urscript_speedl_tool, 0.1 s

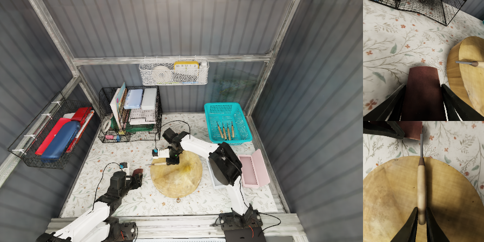R -102 830 398, -40 91 -10, -7 8 99, 14. L -290 861 332, 14 66 74, 96 -27 6, 66. Camera 899, -2 76 65, 100 3 0

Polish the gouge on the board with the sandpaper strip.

speedl(in_tool([0.000, 0.000, 0.000, 0.00, 0.00, 0.00]), a=5) # right
rq_move(255) # right
speedl(in_tool([-0.083, -0.027, 0.004, 0.10, -0.27, 0.03]), a=5) # left
rq_move(113) # left
